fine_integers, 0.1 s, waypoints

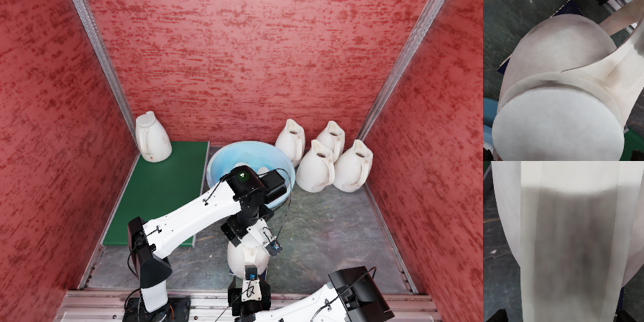R 61 23 119, 85 5 -53, 5 -100 -1, 67. L 168 22 232, 4 -6 -100, -62 78 -8, 89. Camera -125 66 867, 67 -3 -74, -2 -100 3
6143,2341,11883,-27209,-619,-15074,6703,16753,2236,23250,-10218,29490,-1148,8870

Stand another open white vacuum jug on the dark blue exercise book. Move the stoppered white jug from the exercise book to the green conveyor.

3846,2101,12334,-27582,-909,-14633,6830,15543,2030,27925,-12506,28242,-4350,9000
